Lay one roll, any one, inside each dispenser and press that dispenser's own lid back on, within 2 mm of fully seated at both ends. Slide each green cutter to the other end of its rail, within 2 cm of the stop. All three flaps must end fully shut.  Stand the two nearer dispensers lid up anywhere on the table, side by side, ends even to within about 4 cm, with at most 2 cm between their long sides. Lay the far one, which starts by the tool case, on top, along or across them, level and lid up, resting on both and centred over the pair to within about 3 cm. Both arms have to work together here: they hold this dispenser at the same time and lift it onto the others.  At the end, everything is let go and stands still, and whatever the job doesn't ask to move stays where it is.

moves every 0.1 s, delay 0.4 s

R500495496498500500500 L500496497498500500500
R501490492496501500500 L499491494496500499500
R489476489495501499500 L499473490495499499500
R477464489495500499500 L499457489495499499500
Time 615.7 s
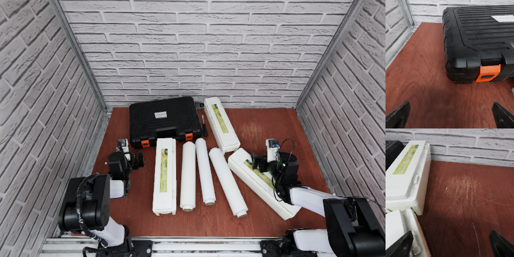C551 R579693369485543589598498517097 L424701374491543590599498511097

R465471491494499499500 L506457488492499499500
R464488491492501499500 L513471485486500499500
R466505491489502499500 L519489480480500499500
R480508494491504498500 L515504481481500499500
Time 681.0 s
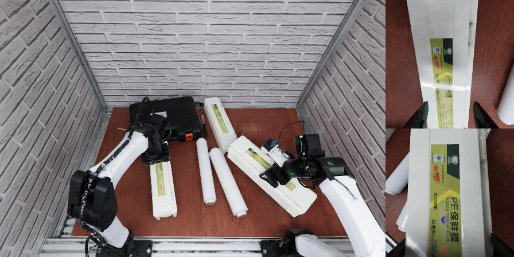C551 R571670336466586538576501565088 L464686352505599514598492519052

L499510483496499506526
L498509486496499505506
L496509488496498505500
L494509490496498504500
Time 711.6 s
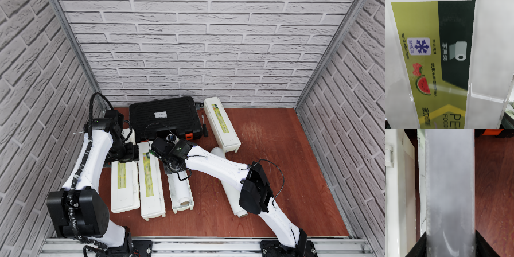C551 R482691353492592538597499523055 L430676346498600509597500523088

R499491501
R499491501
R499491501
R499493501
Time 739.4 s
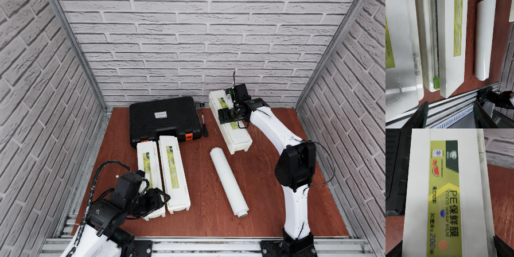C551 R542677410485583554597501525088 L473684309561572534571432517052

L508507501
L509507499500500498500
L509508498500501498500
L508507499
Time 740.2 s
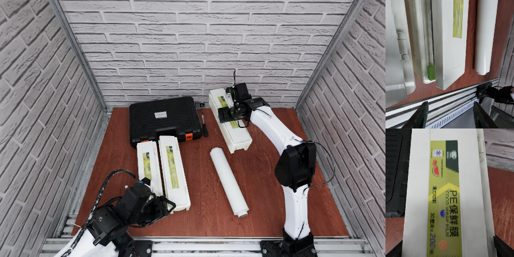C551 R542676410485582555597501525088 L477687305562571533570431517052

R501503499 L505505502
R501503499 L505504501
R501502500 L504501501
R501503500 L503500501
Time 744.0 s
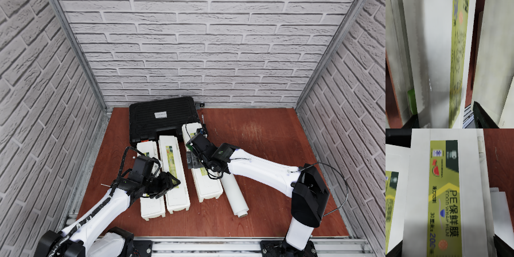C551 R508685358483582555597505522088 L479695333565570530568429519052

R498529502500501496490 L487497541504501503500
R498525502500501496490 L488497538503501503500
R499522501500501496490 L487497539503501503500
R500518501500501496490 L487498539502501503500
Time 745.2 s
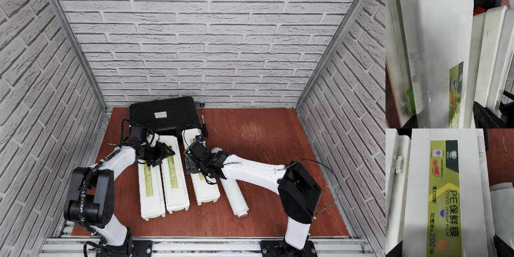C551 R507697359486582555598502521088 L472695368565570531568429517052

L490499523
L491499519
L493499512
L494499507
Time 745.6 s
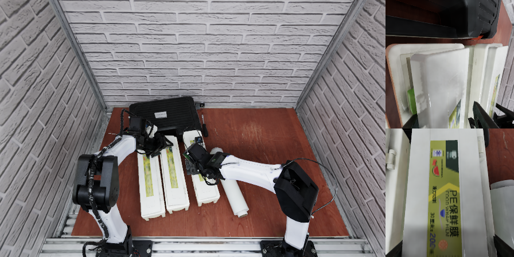C551 R507698359487583555598501521088 L470695378564570532569429517052

L494499506
L494500505
L491495502
L489491499
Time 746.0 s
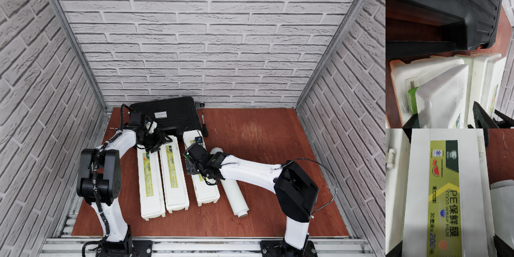C551 R507698359487583555598501521088 L469695382564570531569430517052

L491491498
L491489497
L492487495
L491485494
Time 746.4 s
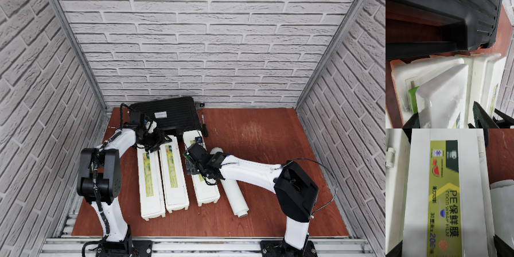C551 R507698359488583555598501521088 L468695382564570530569430517052

R499498501 L492483493
R499498501 L493483493
L496482493
R499498501 L499479494
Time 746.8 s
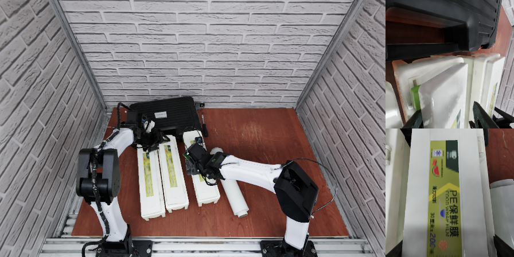C551 R507698358488583555598501521088 L465694382564570530569430517052

R499498501 L501479494
R499498501 L502480495
R499498501 L504482495
R499498501 L505484495
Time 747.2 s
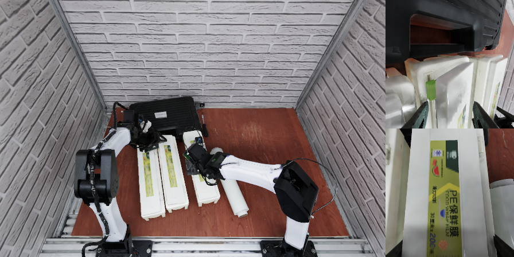C551 R507698358488583555598501521088 L462693381562572531571432519052

R499498501 L505484496
R499498501 L505484496
L504486497
L504491498
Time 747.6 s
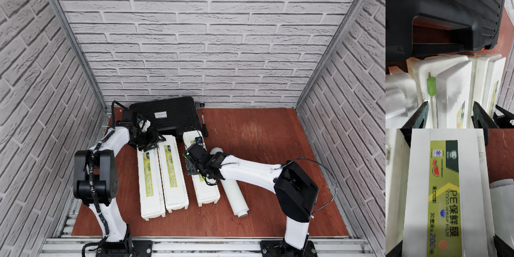C551 R507698358488583555598501521088 L461692381562572531571432519052

L504497498
L503500498
L502500499
hold
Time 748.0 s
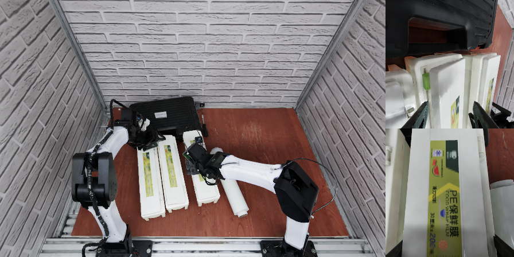C551 R507698359488583555598501521088 L461688381562572533571431517052

hold
hold
hold
R495503499 L496498497497500503500
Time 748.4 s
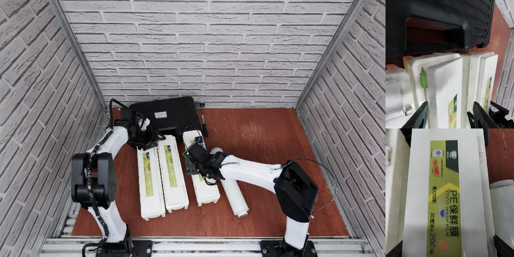C551 R507698359488583555598501521088 L462688380563571532570431517052

R491507498500499501490 L491494494494500507500
R491511498 L493488494493500513500
R492516497 L495488494493500519500
R494520498 L508497492492500522500
R496522498 L519507491492500524500
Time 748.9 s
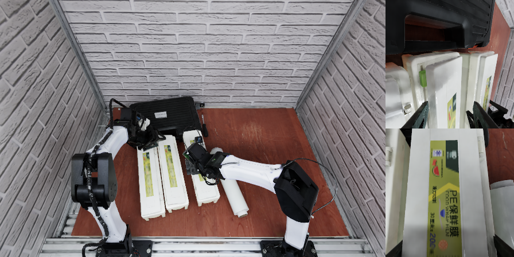C551 R507697359487582555598501521088 L462686380562572531570431518052

R498520497 L517519492492499521500
R500519495 L510527495494498518500
R501518494497500498490 L499537498494496515500
R502518494497500498490 L492542500495496513500
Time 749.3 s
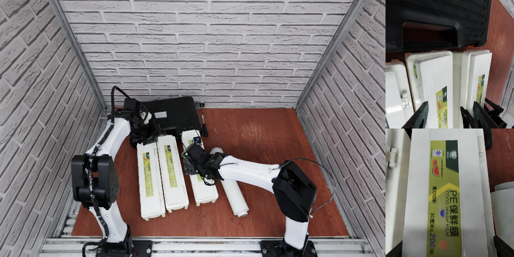C551 R505698359486582556598502521088 L466679379551581528581444517052

R502518494497500498490 L492541498495496511500
R503518493497500497490 L493539497495498510500
R504509493497500497514 L491542491491498510500
R505495494497500497511 L486548484486498511500
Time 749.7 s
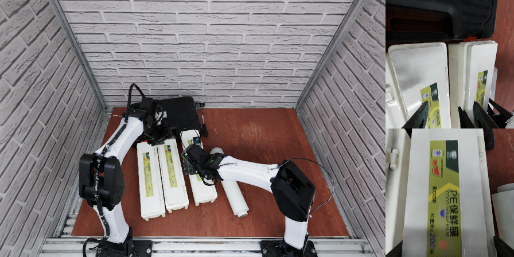C551 R504699359485581556598503521088 L471682378541588526587454518052

R505477492500500499508 L487543485487498510500
R505462489502501500500 L488536486489498508500
R505456487503501501500 L491526490492499507500
R508463477507502502500 L491518489493499508500
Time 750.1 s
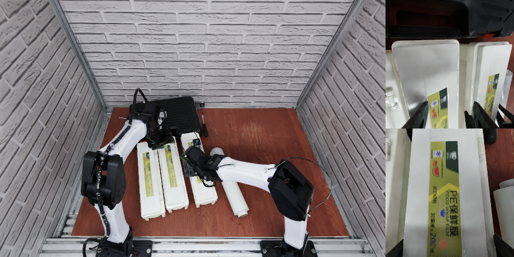C551 R505701358487583555598501521096 L470689376536591522589460521052

R513477467510503502500 L490512488494499509500
R518492459511504500500 L490507487495499510500
R519499458511504500500 L489499486496499511500
R518497463512505501500 L489491486497499511500
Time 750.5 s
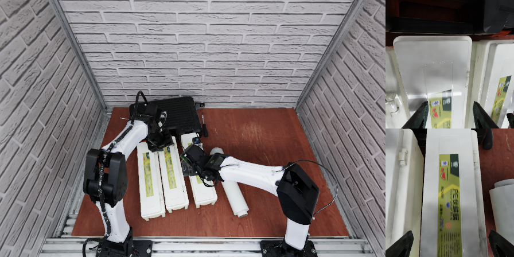C551 R504691355484580558597504522097 L470692375534592520590462522052

R519495464513506502500 L490482489499499511500
R516493477511506502500 L492482494501499508500
R517494476511506502500 L493485497502499507500
R519495473512506502500 L492490497501499506500
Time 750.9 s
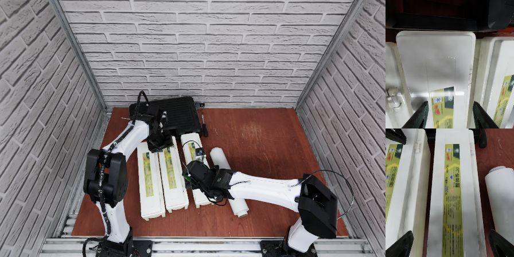C551 R507691339483575564597502524097 L469692372528595516592468523052

R521497464513506501500 L493492497501499506500
R518496474510505501500 L494494498501499506500
R518497477511506502500 L500496497500498506500
R521500474513506502500 L505499496499498507500
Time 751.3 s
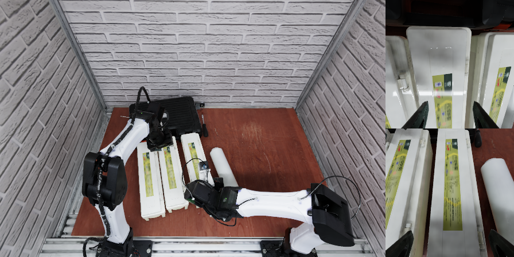C551 R509690329481567572597503523097 L469687372525595518593471522052

R521503465515504501500 L509501495499497508500
R517515472515504501500 L518505492497497510500
R516527487516505501500 L525509490496497512500
R515537497516505500500 L528512490495496513500
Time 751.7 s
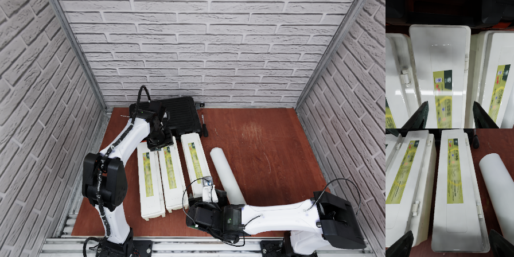C551 R510690317478559578597506523097 L470685371523596519594473522052

R513536502514504500500 L529517489494496515500
R507527504512503501500 L526519489493495515500
R504520506510503502500 L523518490494496515500
R505514506508502500500 L513516492495496513500
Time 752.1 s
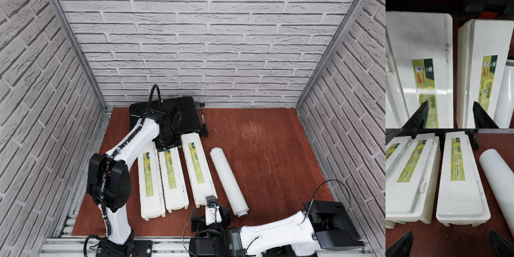C551 R513698308477549584597504524097 L481683368518597518595478521052

R508511505507501498500 L508514493495496513540
R510508505506501497500 L505513494496496512540
R511509505506501494500 L505514496497497511525
R512509504506501493500 L504515495497498511506
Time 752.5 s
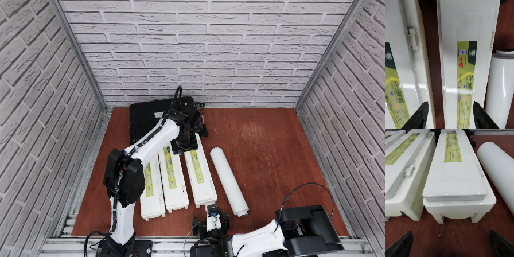C551 R513707308477543587597506523097 L494685364511598514597486521052

R513508504506501492500 L502514496497498510500
R513506504505501492500 L499514498497498509500
R513504504505501492500 L497513499497499509500
R513504504505501492500 L497513499498499509500
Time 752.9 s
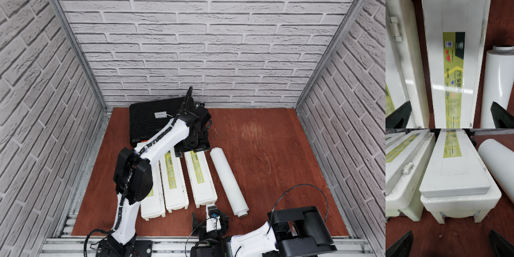C551 R512709309476541588597508523097 L499685363507599512597490523096

R513504504505501492500 L499514499498500509500
R513504504504501492500 L499514498498500509500
R511503503503500493500 L497514500498500508500
R508501502502500495500 L494514500499499508500
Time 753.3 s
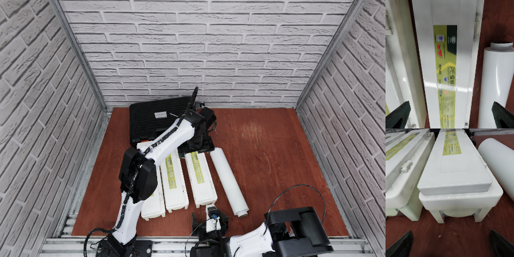C551 R512710309476540588597508523097 L502685363506599511597492523097

R505501501502500496500 L491513500499499508500
R502500501 L491513501499499508500
L491513500499499508500
L492513500499499507500
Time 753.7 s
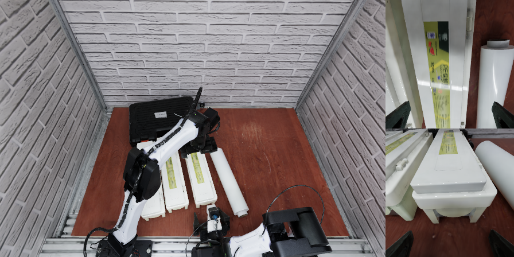C551 R515711310478538590597503523097 L504686362505599511597493522097

L493512500499500506500
L495509500499500505500
L496506499499500503500
L498503499
